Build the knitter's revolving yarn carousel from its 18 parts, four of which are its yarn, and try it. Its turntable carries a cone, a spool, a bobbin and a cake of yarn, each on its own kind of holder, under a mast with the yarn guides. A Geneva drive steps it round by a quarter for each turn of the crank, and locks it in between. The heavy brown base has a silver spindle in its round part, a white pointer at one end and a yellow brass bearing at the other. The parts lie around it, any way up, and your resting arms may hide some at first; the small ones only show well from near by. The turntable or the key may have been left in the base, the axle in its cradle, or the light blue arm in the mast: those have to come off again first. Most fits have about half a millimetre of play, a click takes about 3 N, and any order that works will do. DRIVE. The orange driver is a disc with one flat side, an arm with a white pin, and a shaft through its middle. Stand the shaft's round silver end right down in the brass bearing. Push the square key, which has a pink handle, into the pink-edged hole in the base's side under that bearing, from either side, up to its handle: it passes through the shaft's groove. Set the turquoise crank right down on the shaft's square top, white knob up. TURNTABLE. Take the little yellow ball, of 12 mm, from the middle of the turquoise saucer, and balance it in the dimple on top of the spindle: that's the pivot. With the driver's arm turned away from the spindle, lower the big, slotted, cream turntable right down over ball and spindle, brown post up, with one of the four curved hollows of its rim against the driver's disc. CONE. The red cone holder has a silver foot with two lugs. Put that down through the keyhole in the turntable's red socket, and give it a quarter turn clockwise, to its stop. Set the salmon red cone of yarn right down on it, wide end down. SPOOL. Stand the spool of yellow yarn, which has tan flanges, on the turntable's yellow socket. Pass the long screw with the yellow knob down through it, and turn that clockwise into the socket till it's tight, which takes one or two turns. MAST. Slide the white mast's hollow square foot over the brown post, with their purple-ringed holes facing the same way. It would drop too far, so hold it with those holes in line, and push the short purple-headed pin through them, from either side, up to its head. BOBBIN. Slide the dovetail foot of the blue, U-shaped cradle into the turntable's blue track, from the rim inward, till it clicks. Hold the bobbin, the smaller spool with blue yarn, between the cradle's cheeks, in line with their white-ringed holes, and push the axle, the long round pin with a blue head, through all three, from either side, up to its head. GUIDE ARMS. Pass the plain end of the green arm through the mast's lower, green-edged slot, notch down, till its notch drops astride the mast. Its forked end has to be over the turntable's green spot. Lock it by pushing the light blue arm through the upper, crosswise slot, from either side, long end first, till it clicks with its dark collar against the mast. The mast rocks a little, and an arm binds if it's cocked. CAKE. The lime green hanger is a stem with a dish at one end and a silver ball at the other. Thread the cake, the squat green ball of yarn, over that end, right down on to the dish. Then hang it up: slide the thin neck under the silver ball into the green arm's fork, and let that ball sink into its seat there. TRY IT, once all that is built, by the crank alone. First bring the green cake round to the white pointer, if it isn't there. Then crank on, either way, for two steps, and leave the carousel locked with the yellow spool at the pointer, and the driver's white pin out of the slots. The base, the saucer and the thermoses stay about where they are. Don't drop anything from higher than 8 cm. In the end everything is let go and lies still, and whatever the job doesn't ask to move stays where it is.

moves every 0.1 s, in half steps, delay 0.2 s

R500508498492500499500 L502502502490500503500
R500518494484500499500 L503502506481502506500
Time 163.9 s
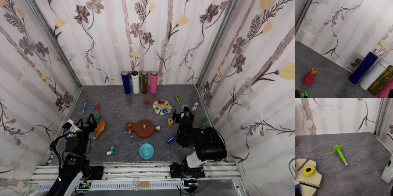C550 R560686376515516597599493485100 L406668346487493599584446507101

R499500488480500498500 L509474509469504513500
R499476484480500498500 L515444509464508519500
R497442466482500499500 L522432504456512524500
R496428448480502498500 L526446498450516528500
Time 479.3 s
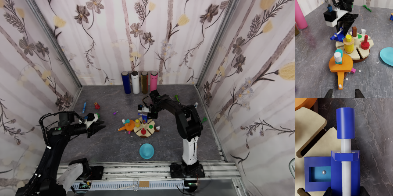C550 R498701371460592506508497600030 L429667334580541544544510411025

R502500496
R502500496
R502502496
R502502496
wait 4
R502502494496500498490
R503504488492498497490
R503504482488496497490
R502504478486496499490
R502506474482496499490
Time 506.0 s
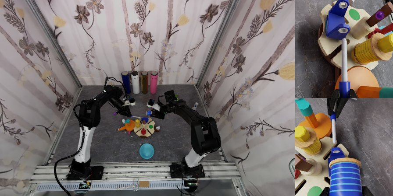C550 R504683367428567518520496598036 L461695370565566462489459410012

R464502495504488524490
R468500493502488522490
R470498494502490520490
R472498494502490518490
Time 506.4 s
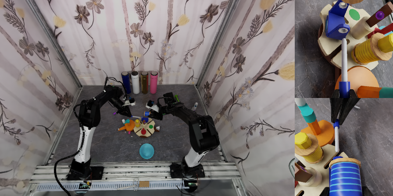C550 R500685367423561516517496598036 L461695370565566462489459410012

R473498492502490518490
R473498492500490518490
R477494492501492516490
R478490494501494514490
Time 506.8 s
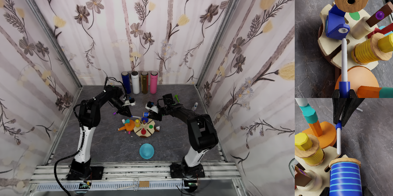C550 R499687367420559515515496599036 L461695370565566462489459410012

R482486495501494514490
R482486495501494512490
R485486493501494512490
R485486493501494512490
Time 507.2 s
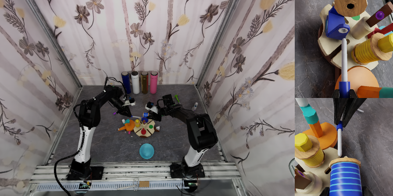C550 R498688367419558514515496599036 L461695370565566462489459410012

R487490493501494510490
R490492497499496508490
R494494500
hold
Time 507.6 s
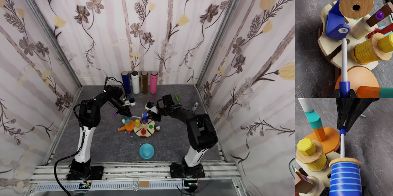C550 R496687366417554513513497599036 L461695370565566462489459410012

hold
hold
hold
R502502500
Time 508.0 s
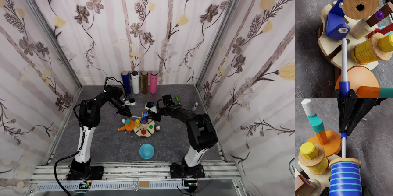C550 R496686366416553512512497599036 L461695370565566462489459410012

R502502498
R502508498
R502514498
R502520498
R502516500
R502510500
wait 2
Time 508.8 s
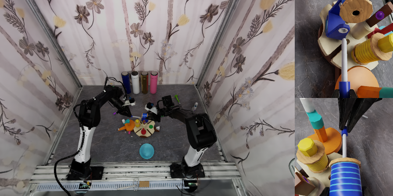C550 R496688365416553511512498599036 L461695370565566462489459410012

hold
hold
hold
hold
hold
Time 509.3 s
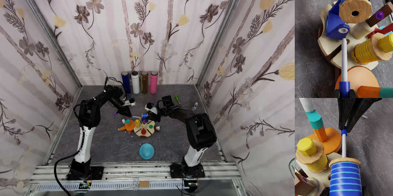C550 R496689365416553512512498599036 L461695370565566462489459410012

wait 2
R500502502
R502504502
R502504502
R502506502
R502508502
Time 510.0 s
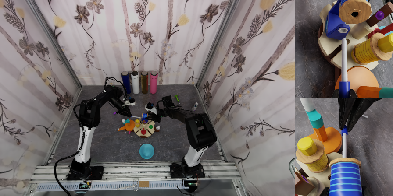C550 R496689365416553512512498599036 L461695370565566462489459410012

R502508502
R502510502
R500510502
R500512502
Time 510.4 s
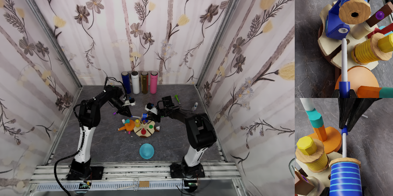C550 R496689365416553512512497599036 L461695370565566462489459410012

R500512502
R502516504500500500490
R504518504
R504520504
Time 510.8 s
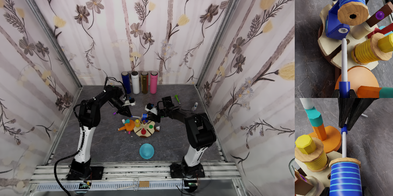C550 R496690365416552512512497599036 L461695370565566462489459410012

R502520504
R500518502
R502518502
R502516502
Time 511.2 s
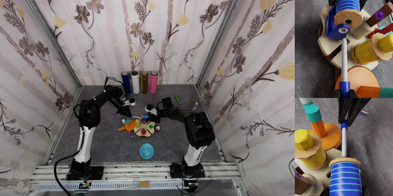C550 R496693365416553512512498599036 L461695370565566462489459410012

R502514502
R500512502
R502510500
R502508500
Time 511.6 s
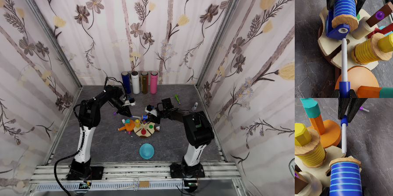C550 R496695365416553512512498599036 L461695370565566462489459410012

R502506500
R500504502
R500504502
R500504502
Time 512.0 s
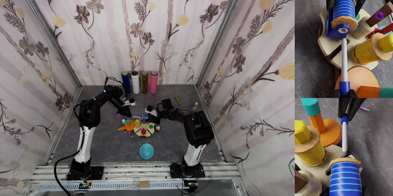C550 R496696365416553512512497599036 L461695370565566462489459410012

hold
hold
hold
hold
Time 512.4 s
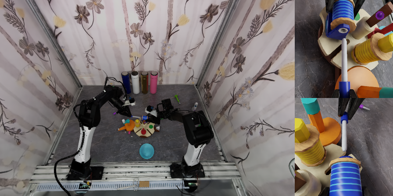C550 R496696365416553512512497599036 L461695370565566462489459410012

hold
R502496502
R502496502
R502496502
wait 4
L500500498500496500490
L500500498500494498490
L506500497500494498490
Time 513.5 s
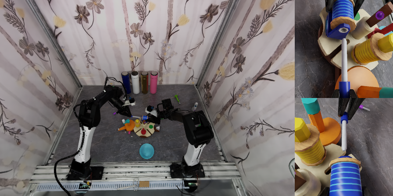C550 R496696365416552512512497599036 L461695370565566462489459410012

L512492497
L518484500504498496490
L516480497504500496490
L512480497
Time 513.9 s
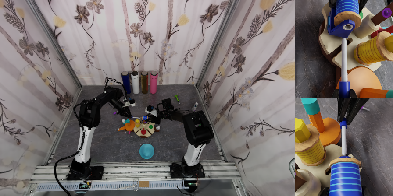C550 R496696365416553511512497599036 L461698369566565462491456410012

L510480497
L506482499
L506482499
L506482499506500499490
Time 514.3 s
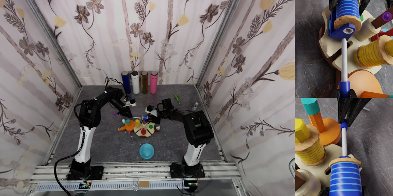C550 R496696365416553511512497599036 L462697369566565462491456411012

L504482498506500499490
L502484498
L500492498
hold
L498508498
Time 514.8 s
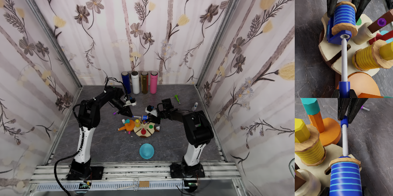C550 R496696365416553511512497599036 L463695369567565464491459409012

L498506498
L500504500
hold
hold
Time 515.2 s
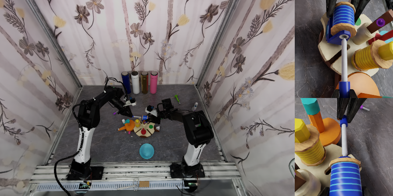C550 R496696366416553511512497599036 L463695369567565464491459409012

L502502500
L504502500
L506502499
L508502501
L508502501
L508502501
L508500501
L508500501
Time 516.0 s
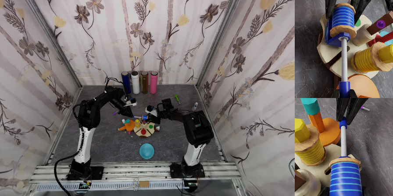C550 R496696366416553511512497599036 L464695369566565463491459409012

L508500501
L508500503
L508500501
L508500503
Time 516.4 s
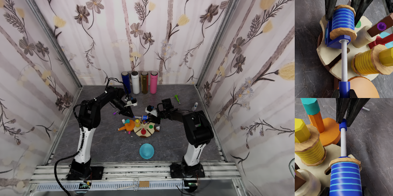C550 R496696366416553511512497599036 L465695368566565463491458409012

L512500501
L512500501
L510500501
L508500501
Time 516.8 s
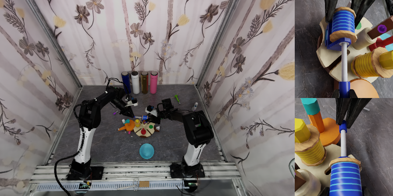C550 R496696365416553511512497599036 L466695368566565463491458409012

L506500500
L506500500
L504500500
hold
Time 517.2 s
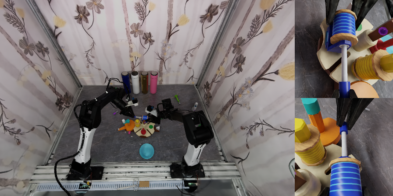C550 R496696365416553511512498599036 L467695368566565464491458409012

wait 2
L506498500500502496490
L510496499501502492490
L514496499501502490490
L518496500499502490490
L520494498499502490490
L522494498499500490490
L524494498499500490490
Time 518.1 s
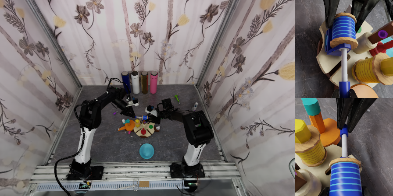C550 R496696365415552511511498599036 L468695368567565464490459409012

L526492498497500490490
L524492498497500490490
L526492496497500490490
L528492496495500492490
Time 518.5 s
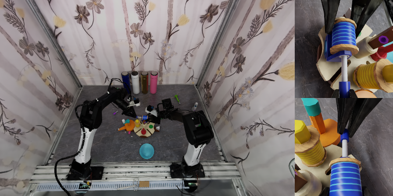C550 R496696365415552511511498599036 L470695368567564464489460409012

L530492497495500492490
L532492497495500492490
L528492496497500492490
L528492496497500490490
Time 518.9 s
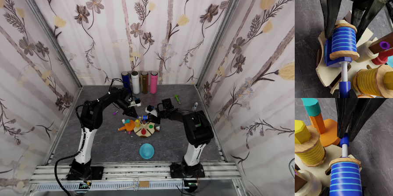C550 R496696365415552511511498599036 L472695368567564464489460409012

L530492497497500490490
L531492495497500490490
L531492495497502490490
L531492495495502490490
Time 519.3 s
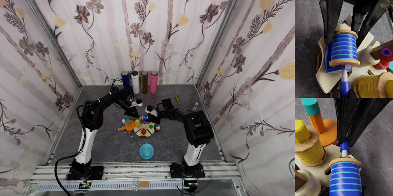C550 R496696366415552511512497599036 L475695368568565464490461409012

L531490493495502490490
L531490493495502490490
L531490493495502490490
L533490493497502490490
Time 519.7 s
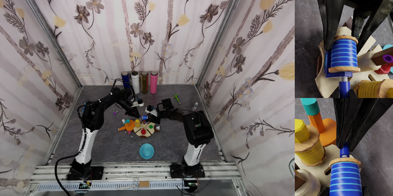C550 R496696366416552512512497599036 L476695368568565465490461409012

L535490493497504490490
L533490493497504490490
L527490494497502490490
L521492494497502490490
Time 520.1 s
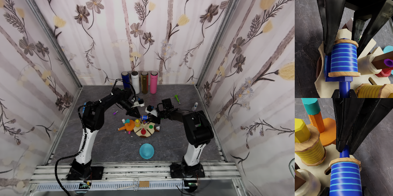C550 R496696366416553511512497599036 L478695367567565465490461409012

L514496495497502492490
L510498497497502494490
L508498497497502494490
L508498499496502496490
L504500500
L504498500
L504498498
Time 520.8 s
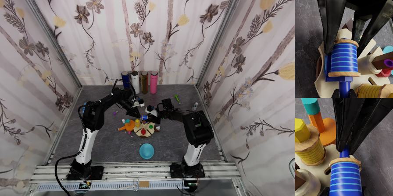C550 R496696366416553512512497599036 L478695367567565465491460409012

L506498499
L506500499
L506498499
L506500499
L504500498
L504498498
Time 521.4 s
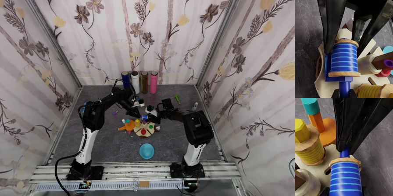C550 R496696366416552512512497599036 L478695368567565464491460409012

L504498498
L504498498
L504498498
L504498498
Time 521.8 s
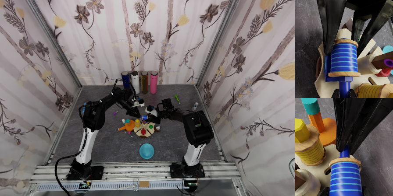C550 R496696366416553512512497599036 L478695368567565464490460409012

L504498498
L504498498
L504498498
L504498498
L504498498
R502504500498500498514 L504500498500500500524
R504506500498502498512 L504500500500500498524
R502506500498500498511 L502502500500500500520
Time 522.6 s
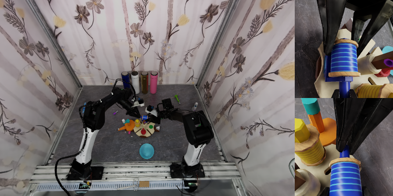C550 R496696366416553512512497599036 L478695368568564463489459409013

R500504498 L487514509505500508500
R509496491 L467514511505500516500
R517490485494496501500 L453508510502502518500
R539474491492502501500 L434500527504496522500
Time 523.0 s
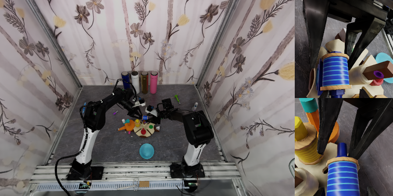C550 R497697366416554513513497599047 L481693366571559461486457411035

R558456497492508501500 L414496543506492527500
R554448501496508504500 L414500543508490529500
R551438510500512506500 L414512539507486533500
R549438514500516506500 L415524529507482539500
